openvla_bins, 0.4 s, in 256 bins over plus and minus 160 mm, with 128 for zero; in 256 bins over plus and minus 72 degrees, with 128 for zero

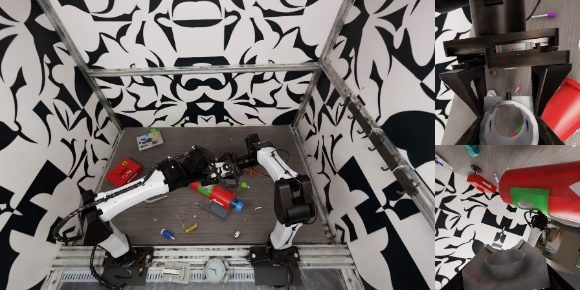R 11 109 830, -91 34 24, 28 92 -26, 68. L 0 106 794, 52 3 86, 21 96 -16, 53. Camera 921, -2 -62 -78

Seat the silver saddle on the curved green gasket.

127 127 127 128 127 129 234 128 128 128 128 128 128 37
